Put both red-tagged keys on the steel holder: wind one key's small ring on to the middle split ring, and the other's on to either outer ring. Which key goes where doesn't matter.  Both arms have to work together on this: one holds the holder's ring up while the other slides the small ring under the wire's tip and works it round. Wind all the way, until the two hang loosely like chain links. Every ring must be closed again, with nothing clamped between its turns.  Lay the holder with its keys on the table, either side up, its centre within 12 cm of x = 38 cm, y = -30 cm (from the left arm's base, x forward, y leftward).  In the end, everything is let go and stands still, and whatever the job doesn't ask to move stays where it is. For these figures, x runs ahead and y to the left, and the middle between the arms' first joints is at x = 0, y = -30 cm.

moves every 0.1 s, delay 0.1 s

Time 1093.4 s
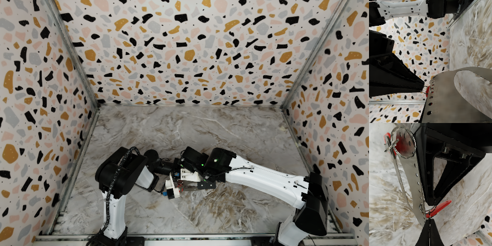C550 R521683337497591541490459590002 L516685338597497477504600503002

R490496506518463500500
R489495506518462501500
R489495506518462502500
R490496505517462503500
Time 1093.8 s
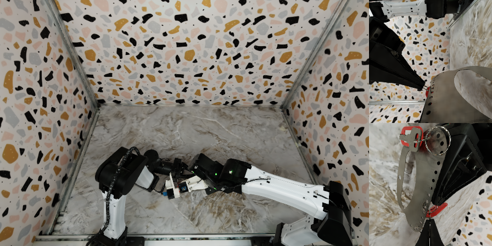C550 R521682337480584550461446575002 L516685337597497477504600504002

R492497504515464504500 L500500502
R493498504513467505500 L500501502
R495499506511473504500
R498501505509478503500
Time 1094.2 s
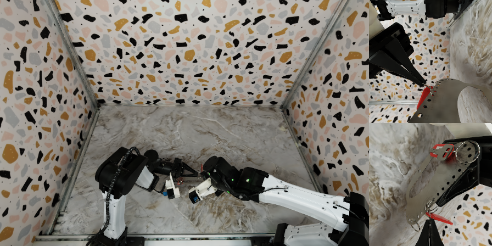C550 R522683337461577551446436554002 L516685338597497478504600504002

R500502503506484501500
R502504503504490499500
R502504502502494498500
R502504502501496498500
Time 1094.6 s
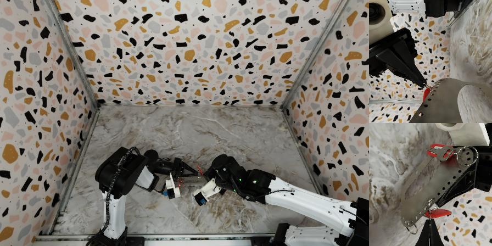C550 R522683338453574549441433545002 L516685338598497478504600504002

R502504502501497498500
R502504501
R502504502
R502504502
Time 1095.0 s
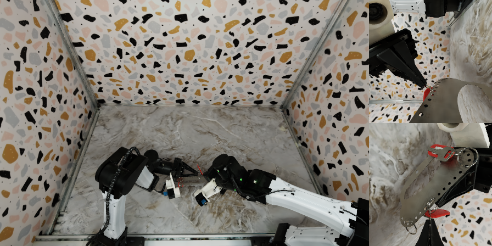C550 R522683338453573549440433544002 L516685338598497478504600504002

R502504502
R502504501
R502504501
R502504501
